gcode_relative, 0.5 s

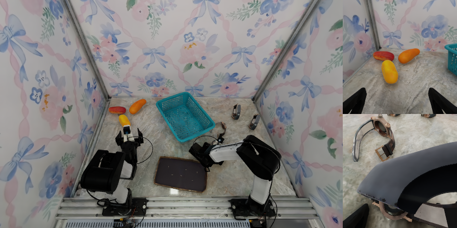R 301 -186 15, 62 -54 -57, -64 -77 4, 93. L 352 325 127, 97 23 -11, 23 -97 -3, 93. Camera -125 106 871, 63 -2 -77, 0 -100 2

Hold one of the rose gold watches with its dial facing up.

T1 G91 G1 X10.2 Y-7.8 Z-1.3 A0.2 B0.0 C0.1 S92.8
